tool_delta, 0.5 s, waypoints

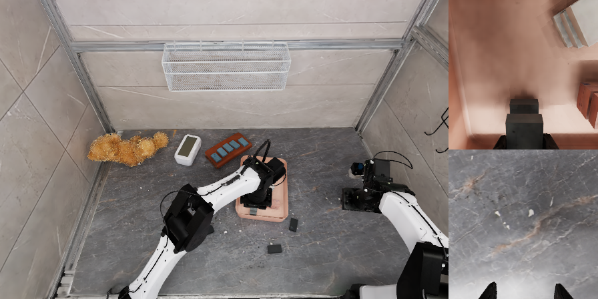R 417 783 437, 5 91 42, 99 -1 -10, 44. L 103 840 458, 2 99 14, 99 0 -14, 24. Camera 885, 0 76 65, 100 1 0

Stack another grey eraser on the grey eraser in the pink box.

R483501501501495500501 L498501507501500501486
